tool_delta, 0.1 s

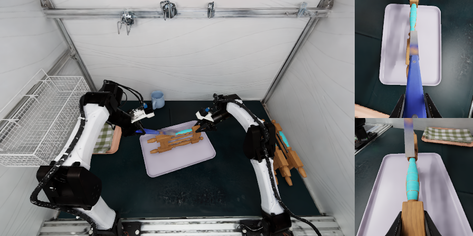R 103 669 486, -85 46 -26, -30 0 96, 26. L -151 555 396, 51 85 16, 35 -3 -94, 26. Camera 795, 0 77 64, 100 0 0

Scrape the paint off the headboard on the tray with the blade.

R497500500500498500493 L502496502504496497494
